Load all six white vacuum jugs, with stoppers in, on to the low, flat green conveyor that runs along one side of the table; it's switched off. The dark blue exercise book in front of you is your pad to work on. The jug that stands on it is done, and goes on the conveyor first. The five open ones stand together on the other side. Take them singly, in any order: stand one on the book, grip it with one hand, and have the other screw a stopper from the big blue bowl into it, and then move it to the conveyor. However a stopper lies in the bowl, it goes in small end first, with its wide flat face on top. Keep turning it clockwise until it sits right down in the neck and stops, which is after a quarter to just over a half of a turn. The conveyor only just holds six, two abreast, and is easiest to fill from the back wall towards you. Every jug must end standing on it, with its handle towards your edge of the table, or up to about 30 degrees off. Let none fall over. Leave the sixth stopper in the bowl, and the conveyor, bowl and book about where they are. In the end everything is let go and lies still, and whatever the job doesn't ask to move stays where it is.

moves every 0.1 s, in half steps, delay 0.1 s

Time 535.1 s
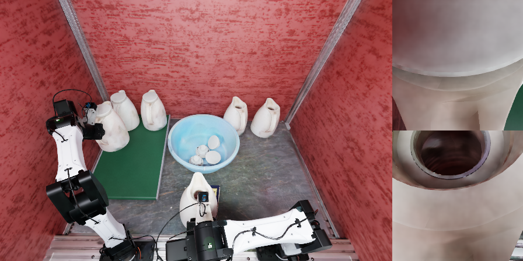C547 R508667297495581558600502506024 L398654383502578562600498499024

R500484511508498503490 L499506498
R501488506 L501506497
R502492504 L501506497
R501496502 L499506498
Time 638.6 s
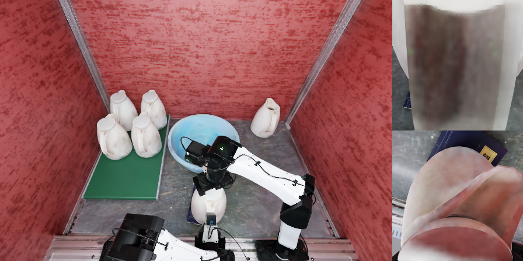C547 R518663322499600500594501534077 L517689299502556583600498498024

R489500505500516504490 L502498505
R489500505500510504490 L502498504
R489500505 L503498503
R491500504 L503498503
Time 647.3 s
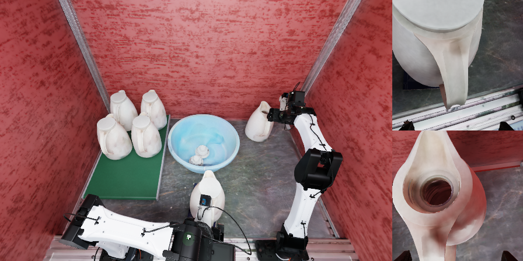C547 R608664425499574567599509491068 L515665294529576558596481477067

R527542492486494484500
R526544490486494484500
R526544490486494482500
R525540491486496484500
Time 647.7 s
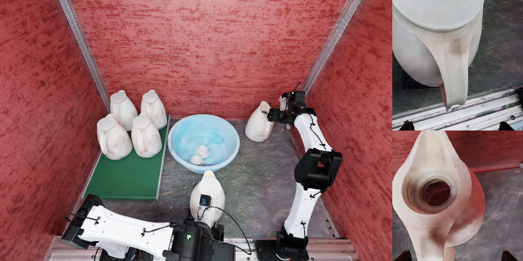C547 R610664425500574567599508492068 L515665294529576558596481477067

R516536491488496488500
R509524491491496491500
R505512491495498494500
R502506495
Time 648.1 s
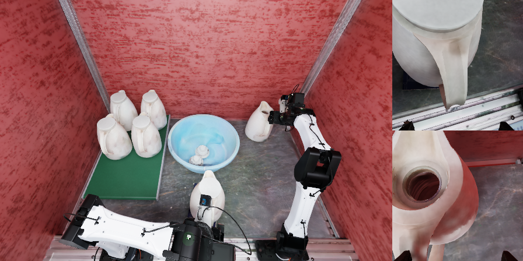C547 R611668424502577564600502494068 L515665294529576558596481477067

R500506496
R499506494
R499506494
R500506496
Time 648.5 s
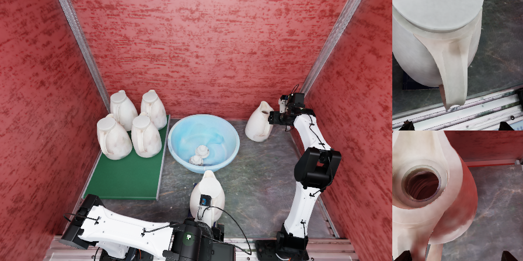C547 R612668425503577564600502494068 L515665294529576558596481477067

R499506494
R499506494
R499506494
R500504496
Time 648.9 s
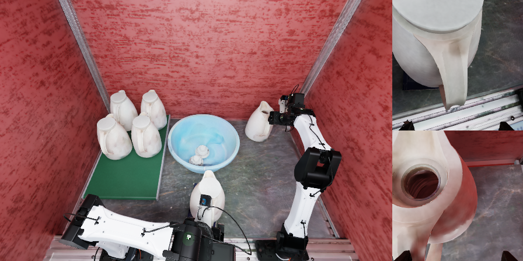C547 R612668424503577564600502494068 L515665294529576558596481477067

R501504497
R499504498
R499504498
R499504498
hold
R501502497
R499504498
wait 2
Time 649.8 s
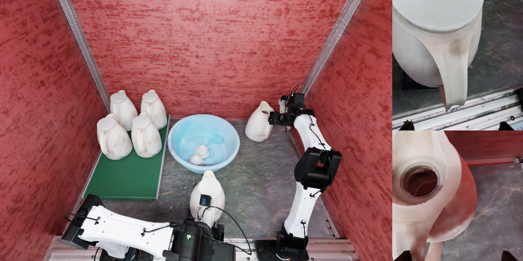C547 R612668424503577564600502493068 L515665294529576558596481477067

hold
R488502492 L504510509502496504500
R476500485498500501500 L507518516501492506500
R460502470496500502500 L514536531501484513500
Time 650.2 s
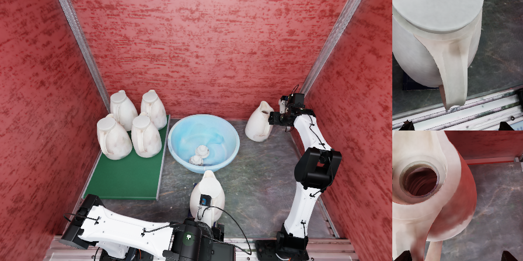C547 R612670422504578562600501492068 L515665295528576559596481478067

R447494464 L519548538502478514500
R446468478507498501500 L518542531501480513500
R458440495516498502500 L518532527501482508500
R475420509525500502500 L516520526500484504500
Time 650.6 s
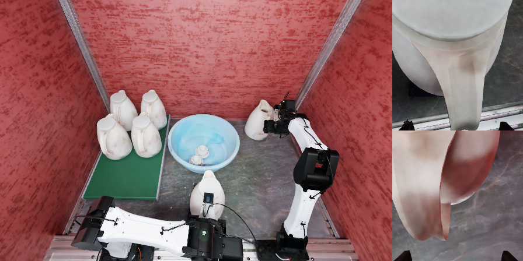C547 R604679415504586551600500493068 L516673300516577562599490487067

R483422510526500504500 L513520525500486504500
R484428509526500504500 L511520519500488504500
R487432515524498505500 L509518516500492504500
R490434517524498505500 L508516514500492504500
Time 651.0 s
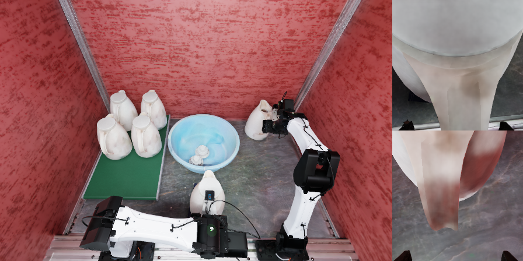C547 R603677413504586552600500492068 L517676303510577563599493493067

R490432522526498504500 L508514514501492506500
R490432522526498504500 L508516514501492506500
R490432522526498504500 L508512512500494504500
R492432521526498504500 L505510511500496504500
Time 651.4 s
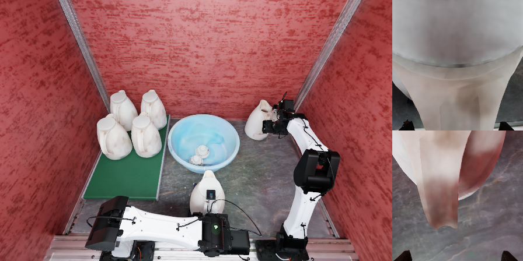C547 R603677413504585552600500492068 L517678305507577563600494496067

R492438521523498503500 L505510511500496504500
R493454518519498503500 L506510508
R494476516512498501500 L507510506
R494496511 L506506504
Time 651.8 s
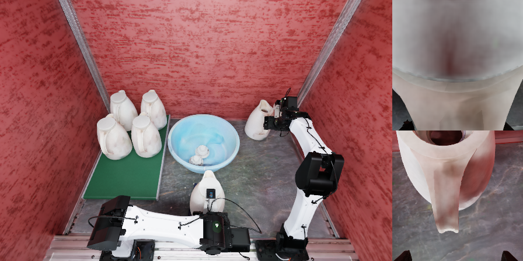C547 R603669415504580560600501492068 L517679306506577563600495497067

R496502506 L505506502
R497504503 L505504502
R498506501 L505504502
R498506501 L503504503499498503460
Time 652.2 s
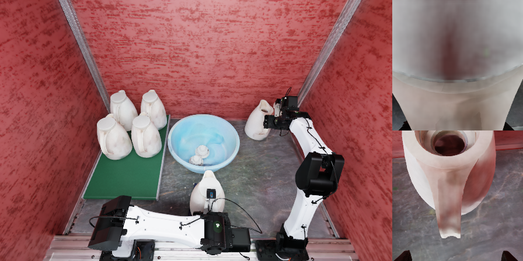C547 R603668416504579561600501492068 L518679306506577563600495497067

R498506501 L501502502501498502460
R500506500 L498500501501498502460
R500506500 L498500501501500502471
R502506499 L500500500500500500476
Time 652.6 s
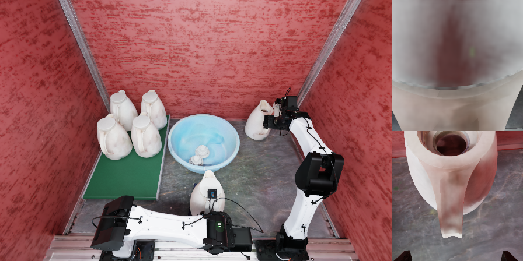C547 R602668416503579561600501493068 L518679306504577563600496498024

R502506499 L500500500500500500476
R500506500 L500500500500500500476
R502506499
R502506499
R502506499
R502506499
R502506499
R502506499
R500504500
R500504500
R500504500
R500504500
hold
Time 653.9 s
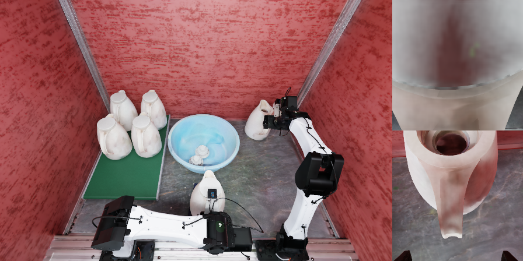C547 R602669416503579561600501493068 L518679306504577563600496498024

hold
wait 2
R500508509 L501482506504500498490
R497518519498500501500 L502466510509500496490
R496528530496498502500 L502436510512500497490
